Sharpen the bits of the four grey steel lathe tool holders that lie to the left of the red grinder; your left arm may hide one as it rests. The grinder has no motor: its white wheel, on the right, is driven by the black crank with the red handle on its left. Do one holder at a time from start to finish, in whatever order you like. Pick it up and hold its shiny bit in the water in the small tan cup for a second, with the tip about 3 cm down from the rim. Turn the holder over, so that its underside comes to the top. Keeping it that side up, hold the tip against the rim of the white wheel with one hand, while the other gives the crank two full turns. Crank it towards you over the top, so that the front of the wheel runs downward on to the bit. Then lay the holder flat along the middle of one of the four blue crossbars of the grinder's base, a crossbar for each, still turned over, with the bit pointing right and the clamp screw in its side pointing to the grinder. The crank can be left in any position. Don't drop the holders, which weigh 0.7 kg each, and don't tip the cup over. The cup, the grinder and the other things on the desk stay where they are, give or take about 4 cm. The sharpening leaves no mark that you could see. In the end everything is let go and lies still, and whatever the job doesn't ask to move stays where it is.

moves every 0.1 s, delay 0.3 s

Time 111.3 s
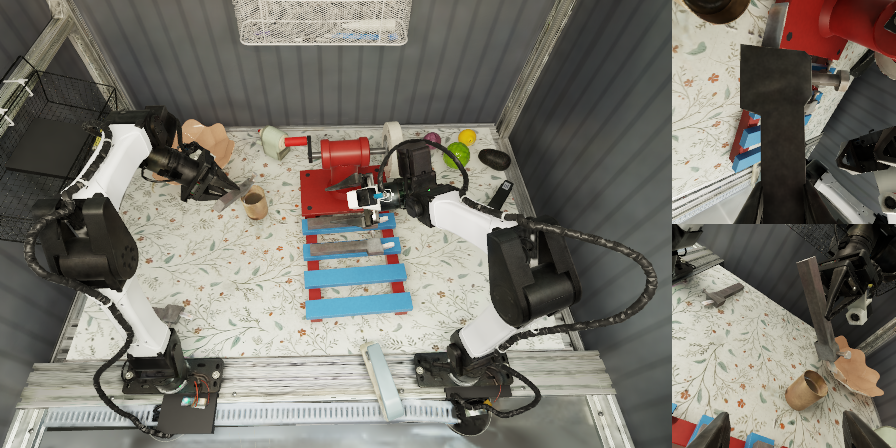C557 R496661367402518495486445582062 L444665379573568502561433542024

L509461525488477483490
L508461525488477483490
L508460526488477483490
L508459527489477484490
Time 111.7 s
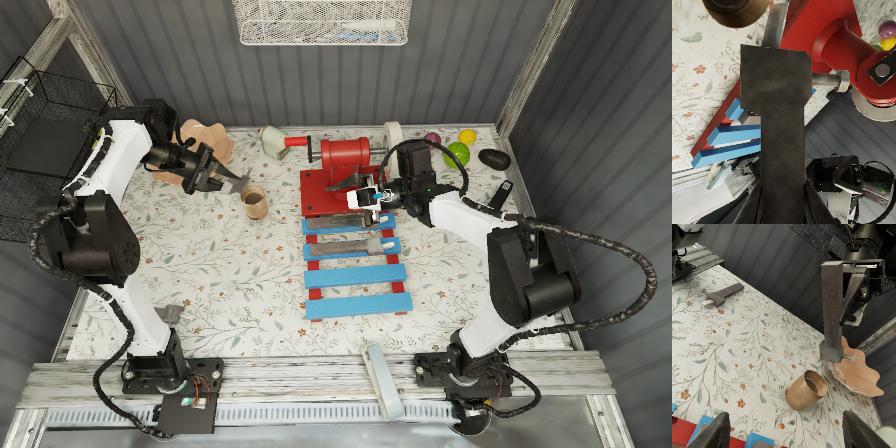C557 R496661367402518495486445582062 L445664385574566507546441567024

L508458526490478484490
L508460521495484485490
L508460519497487486490
L508461519498488487490
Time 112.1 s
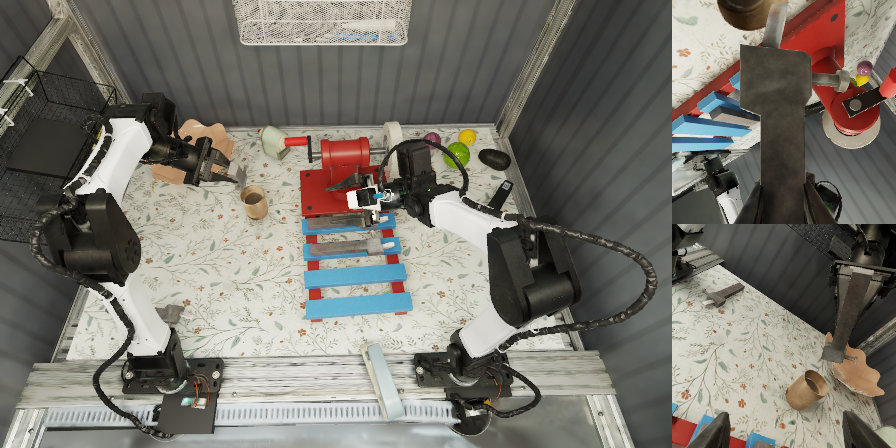C557 R496661367402519495486445582062 L445662390575565513525455585024

L509461519499489487490
L509461517501491488490
L509461517500489488490
L509461517498487487490
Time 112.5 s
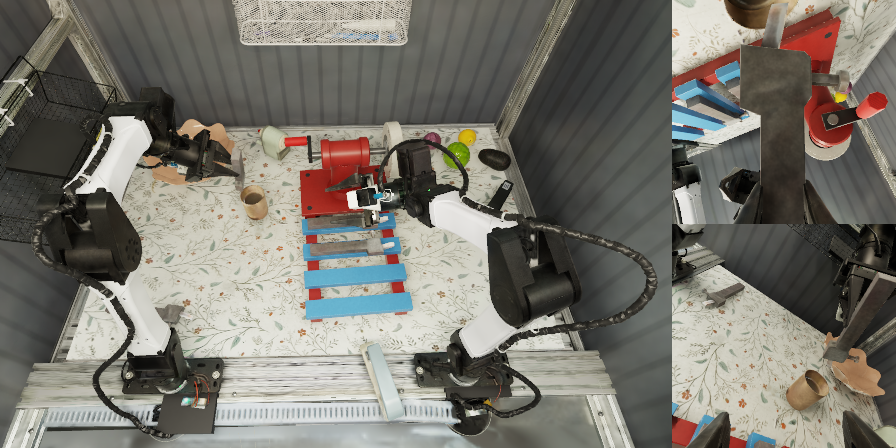C557 R496661367402519495486445582062 L444661393575565516509466594024

L508462516500489488490
L508463514501490489490
L508463512502491490490
L507463510505494491490
